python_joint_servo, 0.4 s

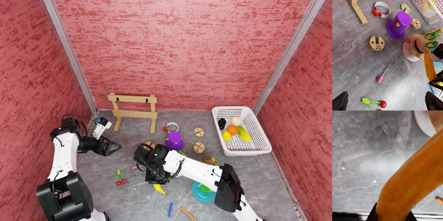R joints 63 130 123 -79 -1 64, 199 104 108, 1 5 -100, -1 -100 -5, 23. L joints 25 91 80 -73 50 48, 321 311 222, 39 -66 -65, -55 -73 41, 91. Camera -97 72 888, 69 0 -72, 1 -100 2
right.servo_j([1.107, 2.277, 2.138, -1.384, -0.016, 1.121])
right.gripper.move(0.023)
left.servo_j([0.439, 1.580, 1.395, -1.265, 0.871, 0.846])
left.gripper.move(0.091)

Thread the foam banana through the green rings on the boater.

right.servo_j([1.077, 2.215, 2.084, -1.365, -0.011, 1.073])
right.gripper.move(0.013)
